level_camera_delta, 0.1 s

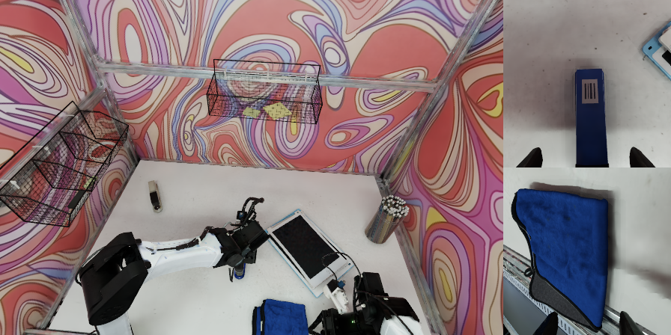R 195 794 162, -61 79 3, 79 62 -5, 47. L -25 782 394, 5 86 52, 99 1 -11, 63. Camera 856, 1 71 70, 100 -2 0

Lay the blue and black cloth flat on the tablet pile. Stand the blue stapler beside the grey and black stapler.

R496499500501499503499 L500500500500500500499
